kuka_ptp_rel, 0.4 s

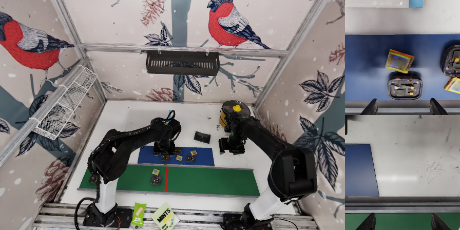R joints 10 98 73 -66 0 10, 296 -254 91, -2 0 -100, -1 -100 0, 64. L joints -37 114 83 -58 1 -38, 293 77 46, 0 -1 -100, 1 -100 1, 63. Camera -82 29 809, 66 2 -75, 4 -100 1

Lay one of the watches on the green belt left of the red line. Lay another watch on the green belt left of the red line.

R: PTP_REL {A1 -1.19, A2 0.65, A3 -0.84, A4 1.54, A5 -0.01, A6 -1.25}
R: GRIP(64.0)
L: PTP_REL {A1 0.02, A2 0.00, A3 -0.09, A4 0.02, A5 0.00, A6 -0.01}
L: GRIP(64.4)
